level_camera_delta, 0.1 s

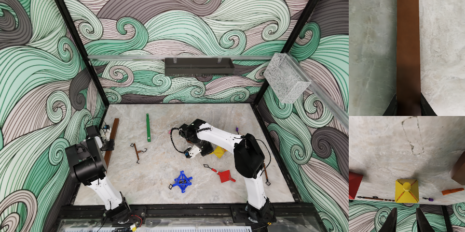R 196 783 430, 50 85 14, -29 1 96, 27. L -392 861 505, -3 86 50, 100 1 4, 28. Camera 876, 0 76 65, 100 -1 0

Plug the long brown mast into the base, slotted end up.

R500500500500500500502 L500497499499500500472
